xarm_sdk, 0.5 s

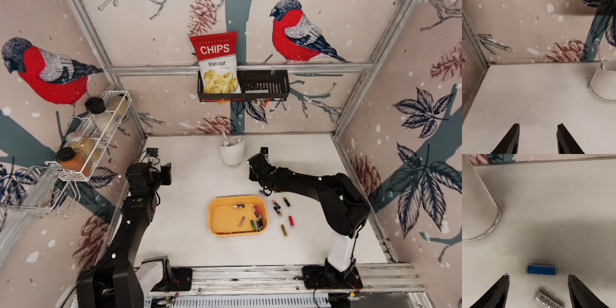R 425 -85 83, 71 -6 -70, -8 -100 0, 60. L 366 323 213, 92 -6 -39, -6 -100 1, 37. Camera -109 55 858, 63 0 -77, -1 -100 -1
right.set_servo_cartesian([424.7, -85.2, 82.7, -179.7, -45.7, -4.9])
right.set_gripper_position(592)
left.set_servo_cartesian([366.3, 323.3, 213.4, 178.9, -66.8, -2.3])
left.set_gripper_position(364)

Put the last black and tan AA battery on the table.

right.set_servo_cartesian([298.1, -9.8, 119.1, -181.2, -38.4, 1.6])
right.set_gripper_position(589)
left.set_servo_cartesian([366.3, 323.1, 213.7, 179.0, -66.9, -2.5])
